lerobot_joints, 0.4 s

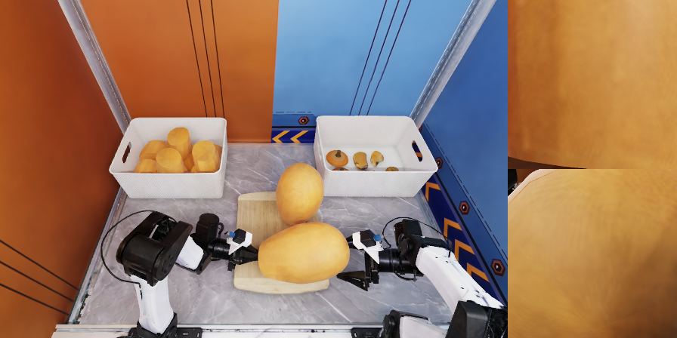R joints -10 67 33 -55 -70 -82, 179 -178 133, 17 92 -34, 97 -22 -10, 93. L joints -21 108 26 51 74 27, 217 44 63, -13 -98 -15, -99 13 3, 8. Camera -129 57 873, 65 1 -76, 0 -100 -1
{"right_j1.pos": -10.2, "right_j2.pos": 67.0, "right_j3.pos": 32.5, "right_j4.pos": -54.6, "right_j5.pos": -70.1, "right_j6.pos": -81.6, "right_grip.pos": 100, "left_j1.pos": -21.2, "left_j2.pos": 108.5, "left_j3.pos": 26.3, "left_j4.pos": 51.2, "left_j5.pos": 73.9, "left_j6.pos": 27.1, "left_grip.pos": 9}

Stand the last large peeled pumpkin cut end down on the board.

{"right_j1.pos": -8.6, "right_j2.pos": 66.5, "right_j3.pos": 33.4, "right_j4.pos": -51.7, "right_j5.pos": -78.4, "right_j6.pos": -82.8, "right_grip.pos": 100, "left_j1.pos": -22.9, "left_j2.pos": 106.8, "left_j3.pos": 30.2, "left_j4.pos": 48.9, "left_j5.pos": 79.9, "left_j6.pos": 35.8, "left_grip.pos": 9}
